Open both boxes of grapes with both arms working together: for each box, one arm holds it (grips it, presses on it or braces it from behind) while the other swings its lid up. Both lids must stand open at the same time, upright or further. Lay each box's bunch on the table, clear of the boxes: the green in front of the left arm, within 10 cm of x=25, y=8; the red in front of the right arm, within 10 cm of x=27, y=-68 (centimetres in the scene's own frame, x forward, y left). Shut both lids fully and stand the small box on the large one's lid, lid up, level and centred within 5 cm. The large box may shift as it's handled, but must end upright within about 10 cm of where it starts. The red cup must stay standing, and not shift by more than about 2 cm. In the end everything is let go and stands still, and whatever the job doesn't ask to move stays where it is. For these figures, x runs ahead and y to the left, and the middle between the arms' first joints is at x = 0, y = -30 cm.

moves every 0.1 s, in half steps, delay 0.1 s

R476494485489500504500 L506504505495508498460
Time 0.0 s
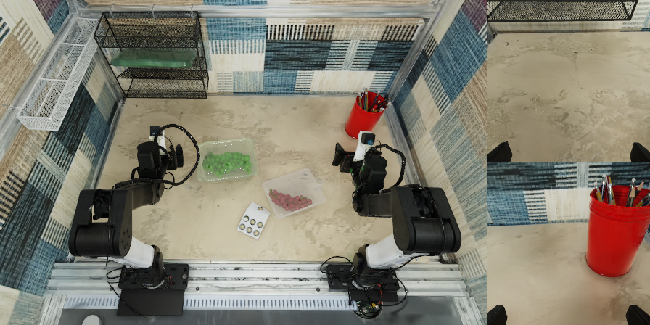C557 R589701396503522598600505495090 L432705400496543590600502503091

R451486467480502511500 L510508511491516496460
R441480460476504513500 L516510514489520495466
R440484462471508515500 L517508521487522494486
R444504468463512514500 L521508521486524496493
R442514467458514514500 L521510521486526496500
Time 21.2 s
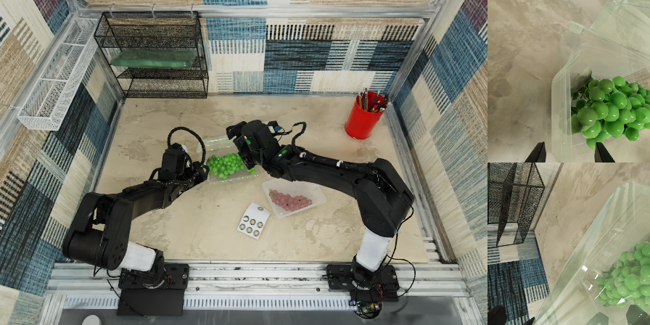C557 R493688393453552571543584467091 L464717382538567564580441514037

L499504497
L499504497
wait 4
L503500499500500500495
L504500500500500500495
L504500500500500500492
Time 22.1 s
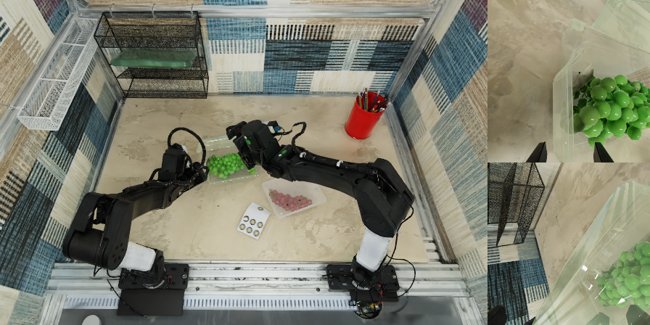C557 R493688393453552571543584467091 L464718382538567564580442514035

L502500501500500500492
R497480516 L499498502500498500492
R496460533 L499498502500498500492
R492444551 L499498502500498500492
R489440563 L502498501501500498492
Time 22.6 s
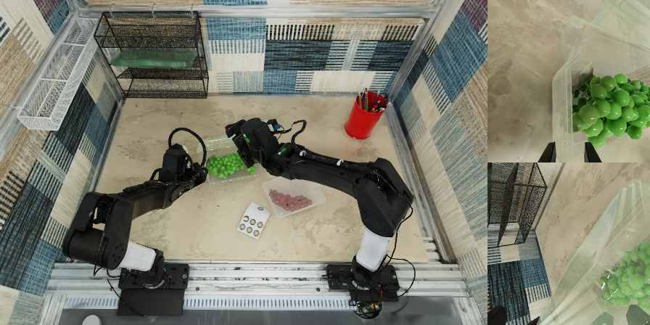C557 R492685394452551571542584467091 L464718382537567564580442514020

R496462573 L502498501501500498492
R496482573496498494500 L502498501501500498493
R495496574494498493500 L502498501501500498494
R494500576496498494500 L502498501501500498495
R498502554495496496500 L502498501501500498495
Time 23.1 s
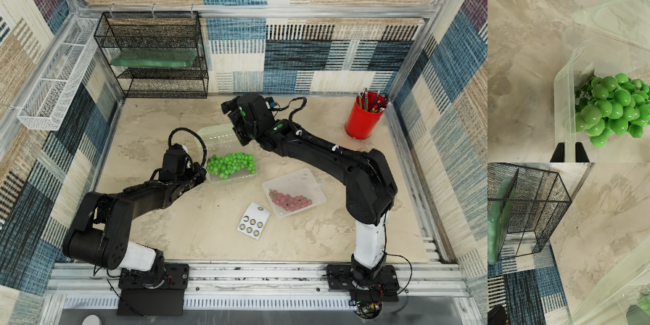C557 R490676407452550572541586468091 L464718382537567564580442514008

R497506549497496497500 L502498501500500500495
R498508548497496497500 L502498501500500500495
R496506553 L500498500500502500495
R499508541 L502498501500502500506
R502510534 L500500500
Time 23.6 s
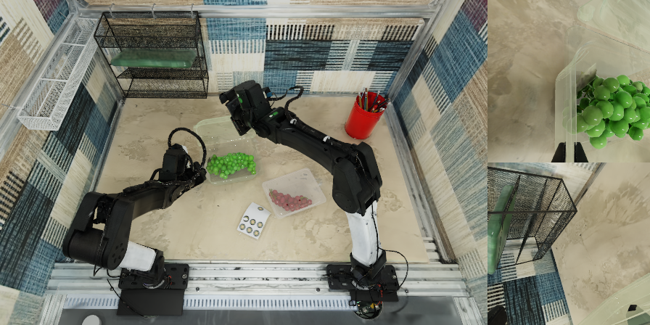C557 R488676417452551572542585468091 L464718382537567564580442514007

R501508531
R500506533
R502508534
R503508532
R504508530
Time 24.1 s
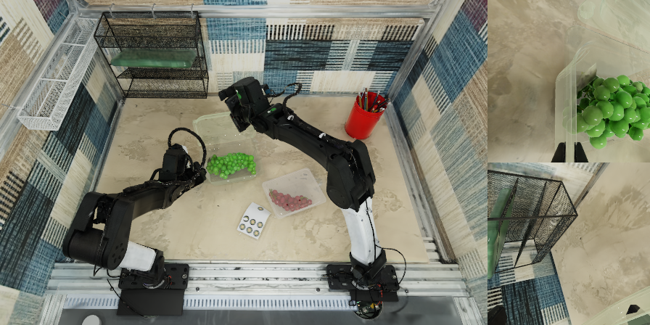C557 R487678421452551571542585468091 L464718382537567564580442514007

R504510530
R504508526
R505506522
R505504518
R506502516
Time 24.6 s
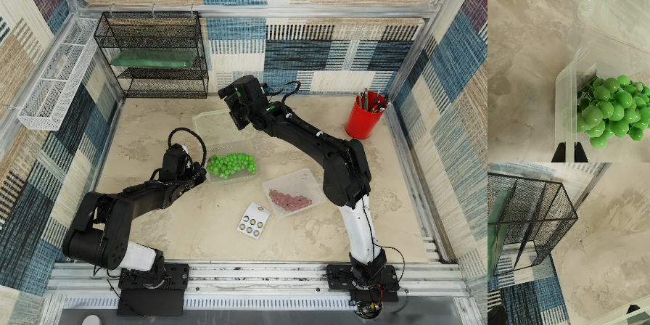C557 R486679423452552571542584467091 L465718382537567564580442514007

R506502516
R506504516
R505504513
R503504508
hold
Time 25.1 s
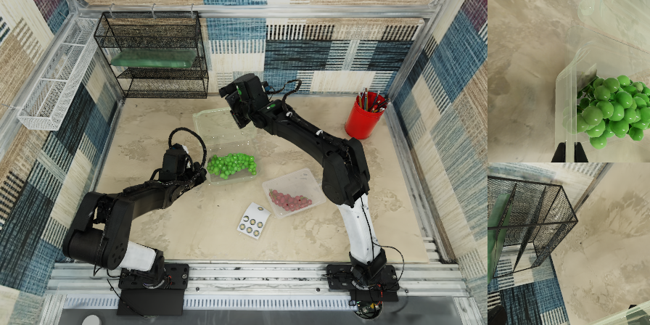C557 R487679425452552571543584467091 L465718382538567564580442513007

hold
hold
hold
R505496469500500500495 L498494495500498500540
R509492441500500500495 L495490491500498500540
R512492440500502500492 L493488490500498500540
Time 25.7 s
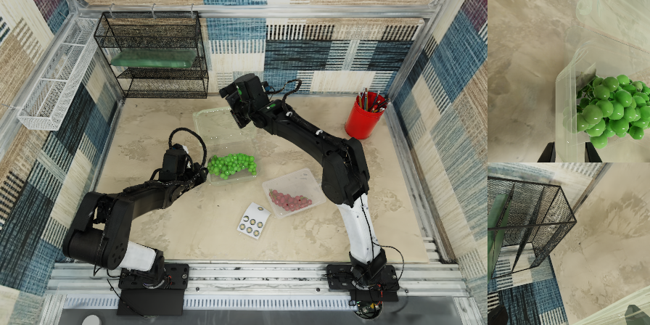C557 R488681425453554570544583466087 L465718382538567563581442513034

R510458425505502504492 L488474483501498498540
R506430419511504509492 L485464476503498497536
R510430430513504510492 L485468476502496496517
R529444441515496507492 L481470469
R547462453518490504492 L476480461
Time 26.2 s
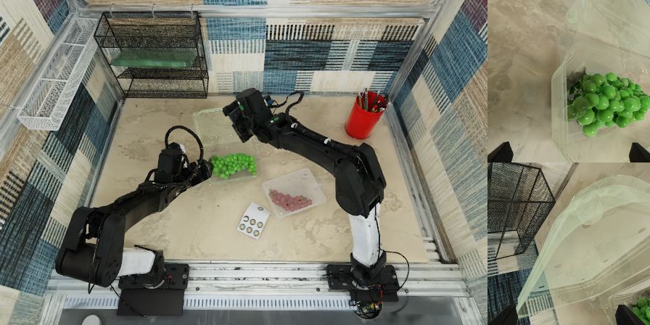C557 R490683412453558567548580464074 L464713380538566565581442511089

R565482448517482497492 L485472460497510507500
R567480449520476496492 L499462464501524516500
R566472451523470497492 L512456468503536523500
R562468447525468498492 L516446474506542525500
R556472444523466497492 L521446472508544526500
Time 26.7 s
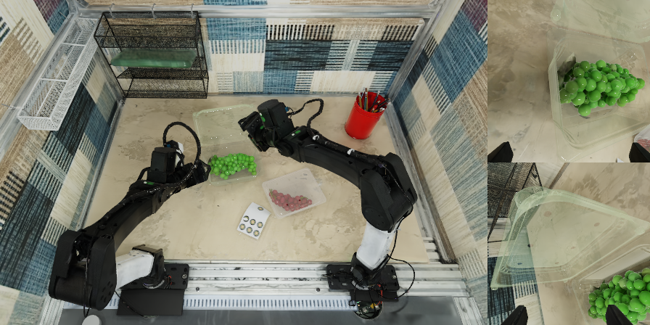C557 R503685401448557564555579474058 L462705375540568562585448501089

R555476442523466497492 L527454470507546527500
R555480442522464495492 L536464468507548527500
R556486440522464495492 L542470471507548527500
R557488438522464495492 L544480476507548527500
R556492435520462494494 L544488480507546527500
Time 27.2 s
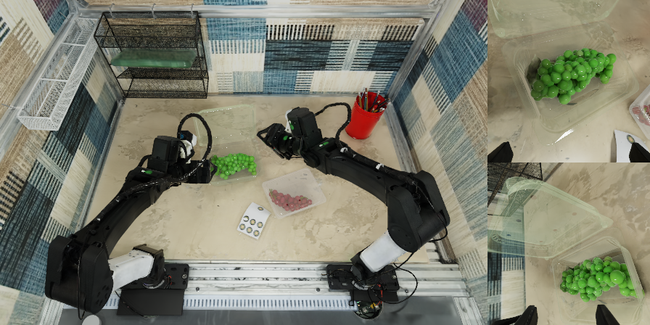C557 R516686392440555558563577492043 L469696372546571553589464471089

R556494435520462494500 L545494483507544527500
R555496433521462492500 L547494484509544528500
R555506426518462490500 L550492487511542529500
R557512423516462490500 L550492492513542530500
R555514426514460489500 L550496492513540530500
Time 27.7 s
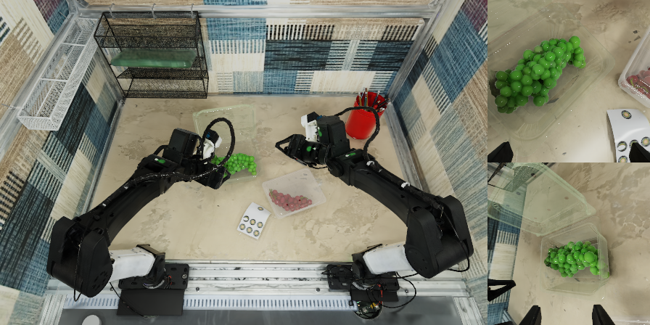C557 R529686383433552553567574512039 L481694368550576541579480442089

R555518428512460488500 L548498491513540530500
R549522436512460488500 L550502487513538530500
R545528444509458489500 L550502486513538530500
R540532456509458489500 L547502484513538530500
R536532468509458489500 L542504484513538530500
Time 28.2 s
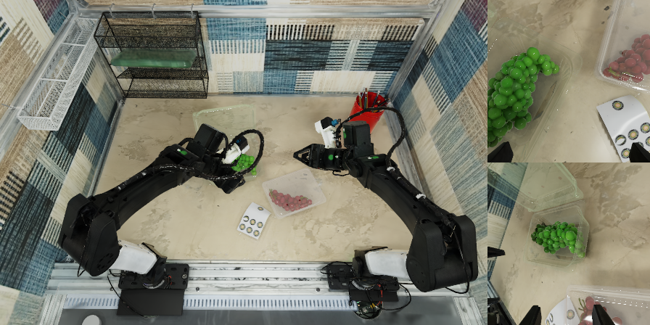C557 R541688377429554545569567528039 L492694366548581533562496421089

R531530490510458492500 L538504484513538530500
R527520508512458492500 L536506483513540530500
R523516526515458491500 L535508481513540530500
R518518532514458493500 L536510479512540532500
R518520537514460493500 L537512477512540532500
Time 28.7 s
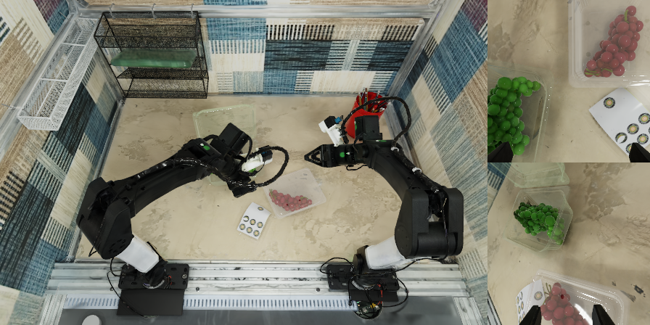C557 R551695382426559532567558547039 L504695362542587526532512406089

R518522537514462493500 L537512477512540532500
R519524535511462494500 L535512476512540532500
R516524533511462494500 L534512474512540532500
R512530523509464495500 L534512474512540532500
R508536510507464494500 L534514474514540533500
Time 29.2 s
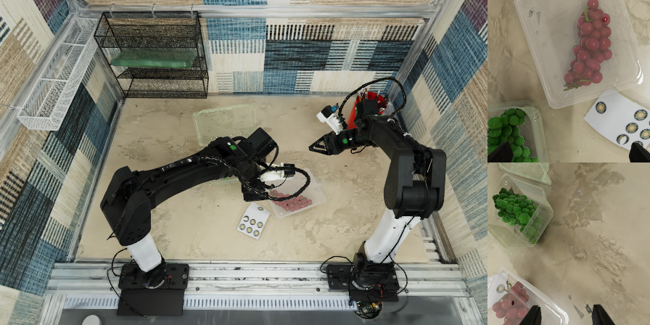C557 R556701395425562524560548564039 L514697357535591521503521402089

R503542497505464494500 L534516474514540533500
R502546490505466494500 L532516473514540533500
R500550480503470493500 L529514476512538532500
R500548476503474493500 L523512479511532529500
R499540478501478492500 L514512484508526526500
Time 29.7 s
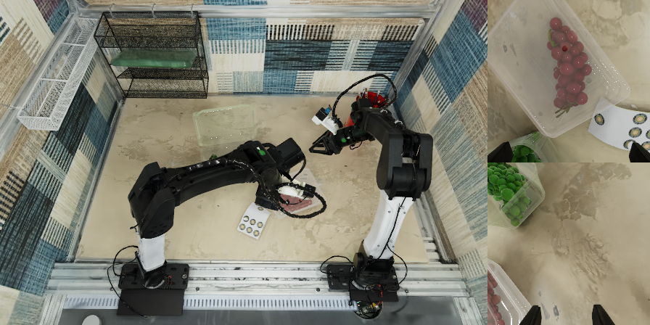C557 R558711400425565513547538580039 L525699351525595519468527409089

R498524479500484496500 L500510489506516520500
R496518480498486495500 L498508490505512518500
R494518480497488497500 L498506490504510515500
R494520480495490498500 L502506490504510515500
R495524478493490497500 L503508488504510515500
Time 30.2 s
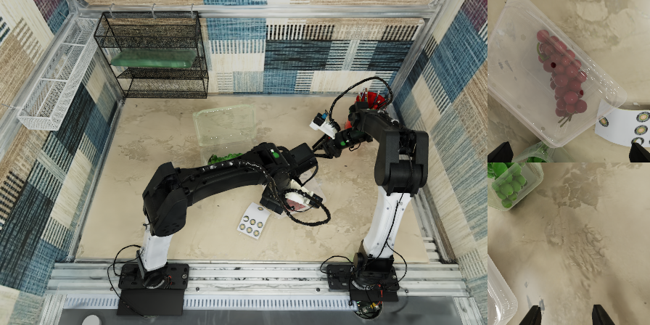C557 R559716400427568510541531586039 L529700349520596520453527416089

R495524478493490497500 L503510488504508515500
R494522480493490497500 L502510490504508515500
R492516479492492499500 L500508491503506512500
R490510478492494499500 L495506496502502510500
R491504476491496500500 L491504496503500508500
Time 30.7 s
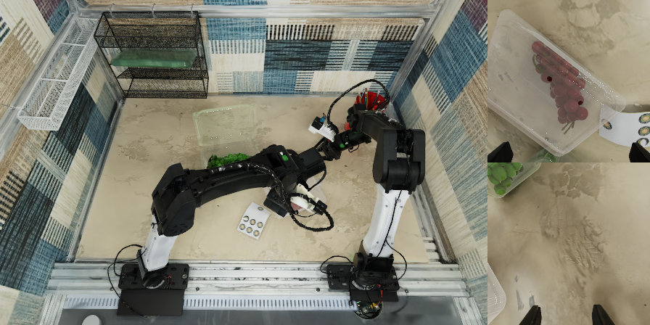C557 R559720400428569508537529588039 L531701348517597520446526420089

R489502475491496500500 L490504498501498507500
R489502475488498501500 L491504496501496507500
R488502477488498501500 L491504496501496507500
R490502478488498501500 L493504497502496505500
R492502483491500500500 L493504497500496504500
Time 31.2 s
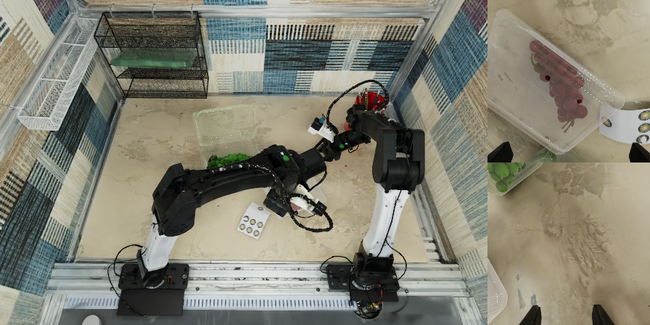C557 R559720399429570506536530588039 L531701348515597520444526421089

R497502488 L494504499
R499502493 L496504500
R501502494
R500500496
hold
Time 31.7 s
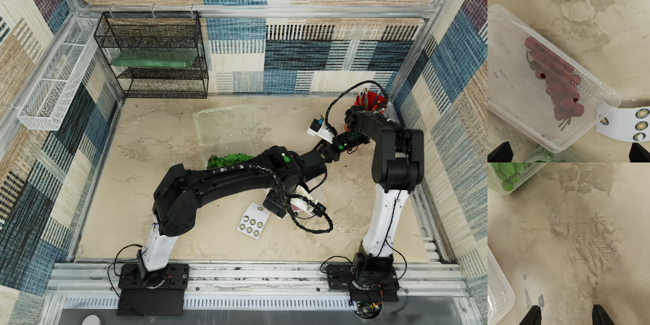C557 R558720398428570504535532588039 L530702347513597521444525421089

hold
hold
R483506494507500510500 L504520502
R469512490510500516500 L506536505
R459512493515500520500 L508548506500498500500
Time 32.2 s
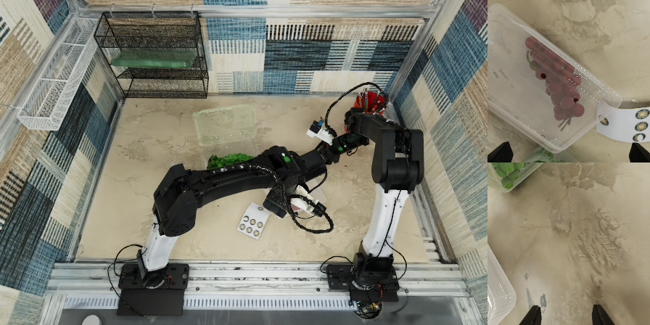C557 R557723395428569502536535587039 L531702347514597521445525420089

R465490510520500518500 L505544504
R472474523524500515500 L505538504
R479468521523502513500 L505532504
R482470516519500511500 L503530503
R482474510516500509500 L502532505
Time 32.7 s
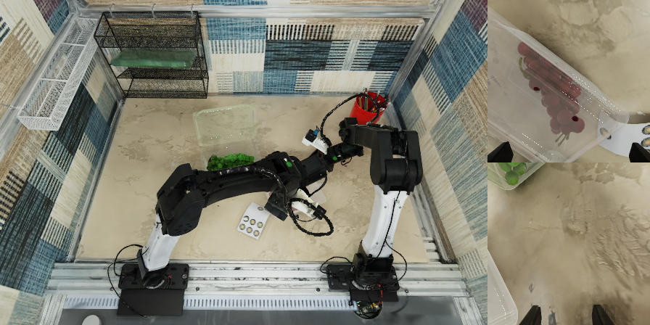C557 R553727392425566503534535587039 L532708348513597521445524420089

R482476510513500510500 L502530505
R483478508513500510500 L502530505
R483476508513500510500 L500530504
R484474510514500508500 L498526504
R487472514514500508500 L497522503
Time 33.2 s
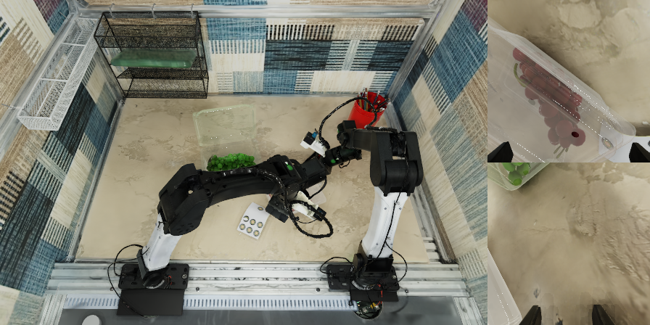C557 R551728390424565504534535587039 L533712348514597521446525420089

R491472516514500508500 L497516503
R493472516514500508500 L497514503
R492474514512498508500 L495512502
R492472514512498508500 L495512502
R494474513510498507500 L495510502
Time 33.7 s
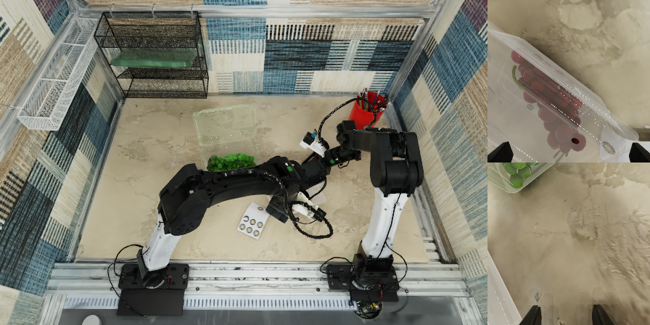C557 R550728391423564506534533588039 L533713348514597521446525420089

R495482511508500506500 L497506503
R497490507 L499504502
R500496504
hold
hold
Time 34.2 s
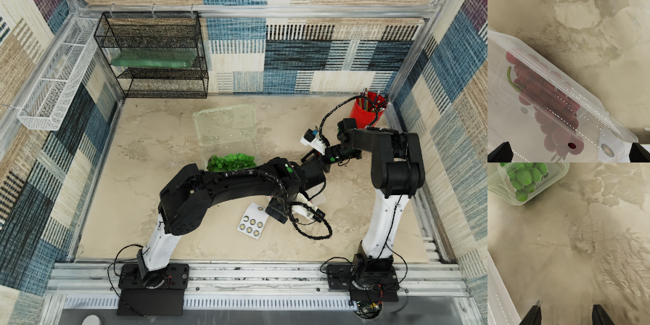C557 R549725392421561508533530589039 L533714348513597521446525420089

R501502498 L503500508
L509500515
L509498513
R500502496 L513490519
R499504493 L515486520
R498504495 L515488520
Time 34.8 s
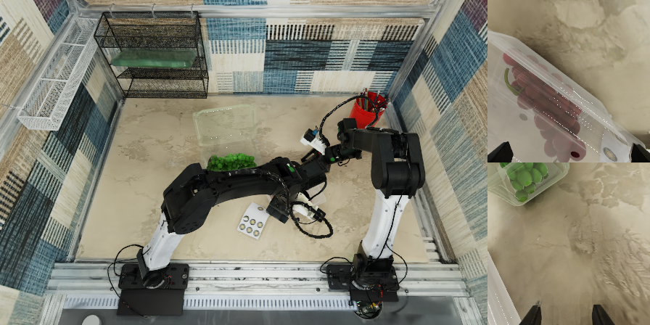C557 R549724392421561508533530590039 L533716349512597520446524419089

R498502495 L515488520
R498504495 L517488525
R497504492 L520488529
R498504490 L521486527503500493500
R497504488494500499500 L520486524505500494500
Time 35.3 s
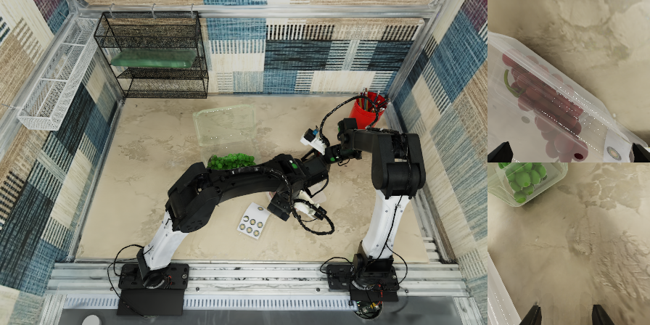C557 R549724393421561510533528590039 L534716350510598519445521419089

R498504486492500499500 L519486522506500492500
R498504486492500499500 L519488522506500492500
R497504488492498499500 L519488522506500492500
R497504488492498499500 L519488522506500492500
R497504488494498499500 L519488522506500492500
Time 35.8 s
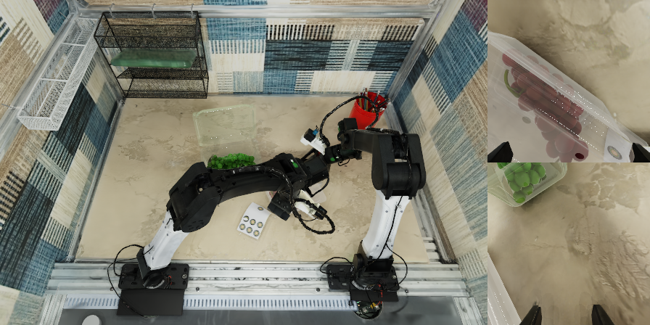C557 R549724393422561510534528590039 L534716351509598518445520419089

R497504488494498499500 L519488522507500490500
R496504489494498499500 L518488519507498490500
R496504489 L518488519507498490500
R498504490 L518488519507498490500
R495502491 L519490517507498490500
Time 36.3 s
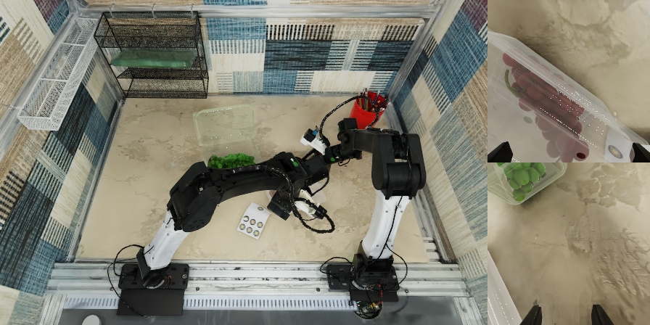C557 R550724393422562510534528590038 L534716351509598518444520420090

R495502491 L517490516507498490500
R494502493 L519490517509498491500
R494502493 L517490516509498491500
R494502493 L517490516509498491500
R494502493 L517490516509498491500
R494502493 L517490516509498491500
R494502493 L519490517509498491500
R494502493 L519490517509498491500
R494500493 L516484514506498492500
R493498490 L513480510506498492500
R493498490 L511472509505498494500
R493496490 L511464509503498493500
R493494492 L511456509502498495500
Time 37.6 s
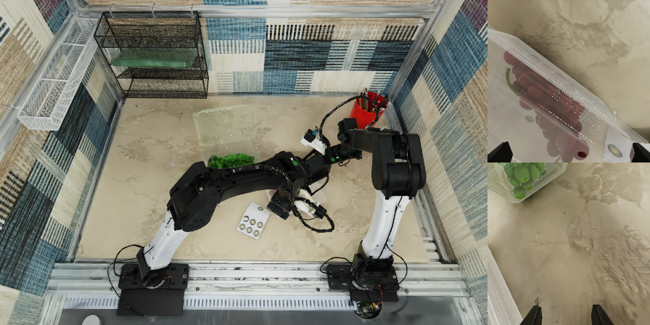C557 R550725392423563509534529589038 L534715351509598517444519419090

R490492493 L508456510
R490490493 L504460506501498498500
R489488495 L500466504
R489486495 L497470503497498501500
R489484495502500505500 L496472500497498503500
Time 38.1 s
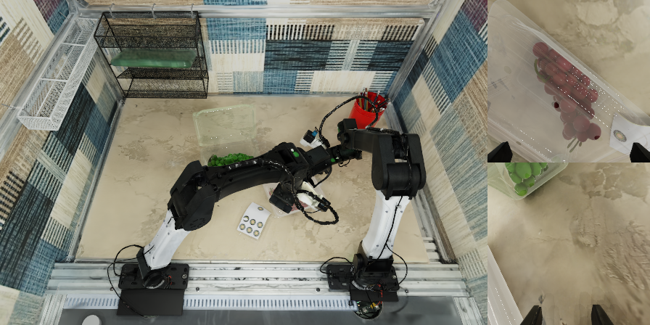C557 R550725391423564508534530589038 L535708353511598517445521419090

R498492510504500506500 L484472486
R504500524504500506500 L474472471
R504500524504500506500 L469468457500496500500
R504500526506500507500 L464456449502492496500
R505506528511500505500 L465456438506480492500
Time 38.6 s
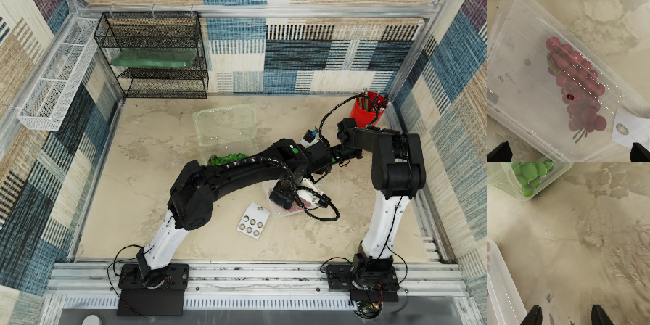C557 R550724390423564505534534588038 L535706354511598518446522419090

R507506538516500503500 L464468429507470490500
R509506544519502502500 L471486423508464488500
R510506546519502502500 L476500428508460488500
R509504544520502500500 L476504436508456486500
R509500539520502500500 L475502443511454485500
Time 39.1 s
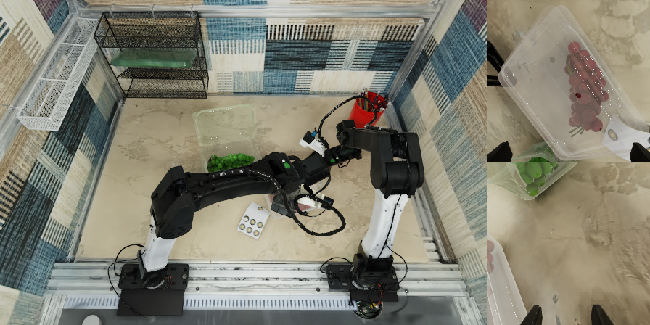C557 R549725389422562502532538587038 L535701349520592533466539414090

R507496532518500499500 L473498448513452482500
R506498525513502499500 L471494452515452482500
R507498519509502500500 L472496456515452482500
R505500509 L472498461515452481500
L467502465516452483500
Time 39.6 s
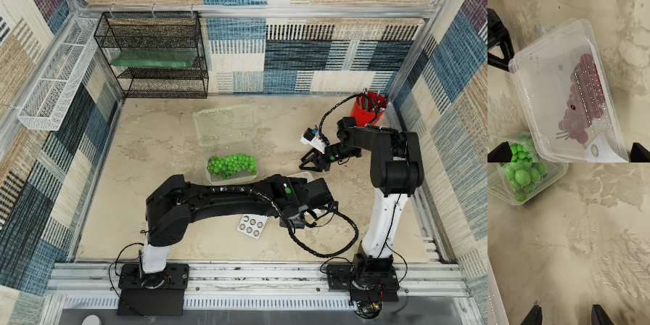C557 R550724393422562507532530590038 L538702345523584550497552415090

L464504468516452483500
L465502471516452483500
L462510472518452484500
L460516473511466494500
L456524476506480507500
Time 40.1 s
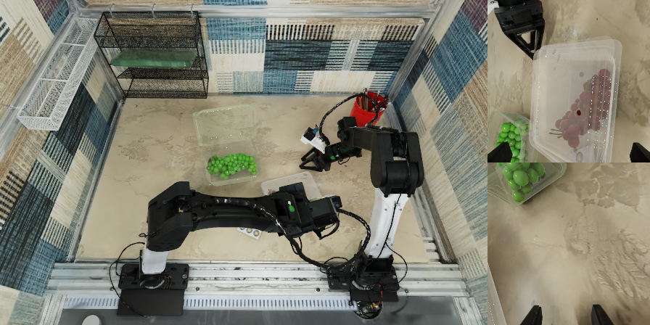C557 R550724394422562508533530590038 L540700343522572566532559425090

L455528478500490515500
L456530476498496519500
L457530474497498521500
L457530474496500523500
L459528475496502523500
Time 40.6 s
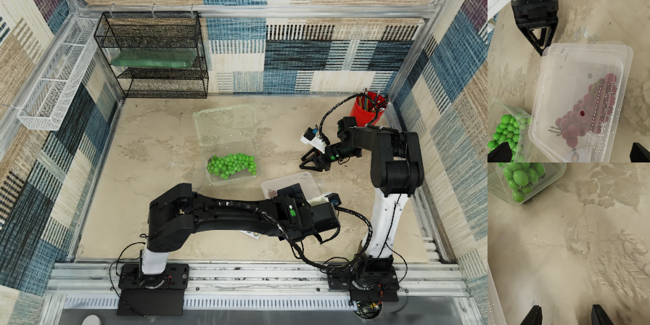C557 R550724394422562508533530590038 L539700343520569569540559430090

L465520480496502518500
L472512489498500514500
L480504495498500510500
L489498500
L496496500
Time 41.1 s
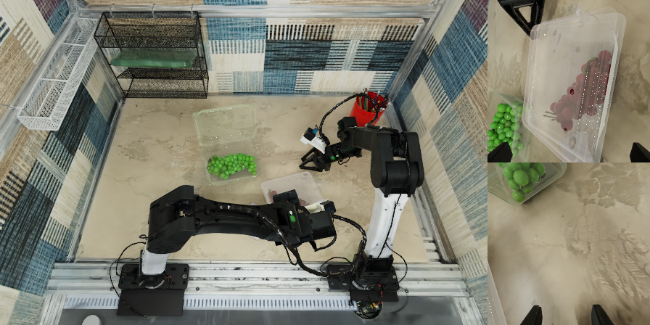C557 R550724393422562508533530590038 L534704341514572568535561429090

L500494500
L502494501
L504494500
L504494500
L504494500
L504494500
L504494500
L504494500
L504494502
R502502495500504500500 L513496506512496508500
R502502490500508500500 L521500512523494517500
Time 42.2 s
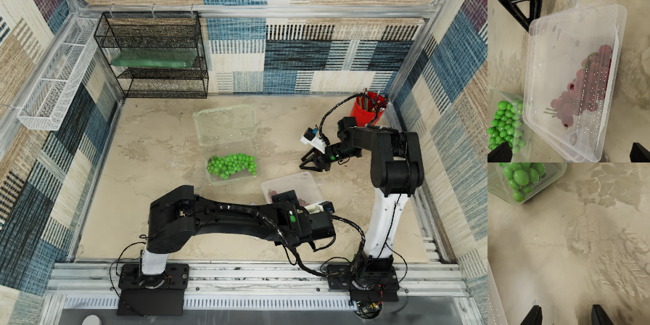C557 R550724393422562508533531589038 L533704340513572568533561428090

R505502485502510501500 L527508517531490527500
R507494485504512500500 L519528517535486538500
R507480494509514500500 L506534520539484544500
R506472501513514499500 L501526522541484545500
R506472507514510498500 L489514524531488534500
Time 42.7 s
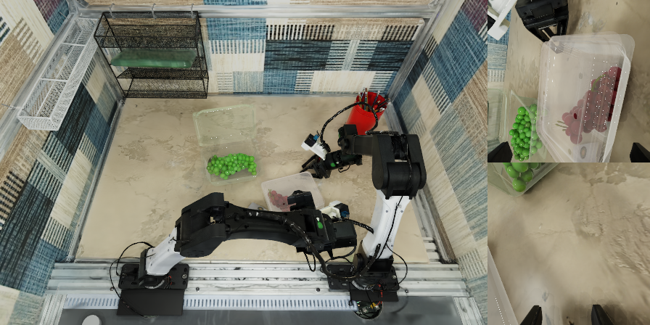C557 R550728388422562509538536585038 L542704343501560580529576442090

R505478509514506498500 L478506525522492525500
R506482511512504497500 L471504526514496517500
R505484509511504496500 L475506530509496513500
R506482507510502498500 L477510531506498511500
R506482507511502496500 L478508534505498509500
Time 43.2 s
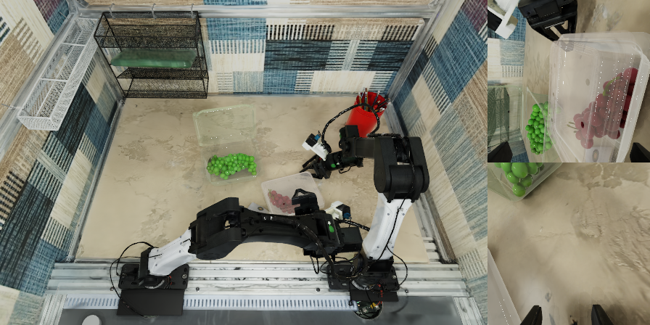C557 R550727388422561512541535584038 L542705346494553585524583450090

R506484507510502498500 L481508533505498509500
R505492504506500496500 L482500529506500507500
R503502503 L482474529503496499500
R502506501 L478452529501492492500
R501504503 L476434533498490486500
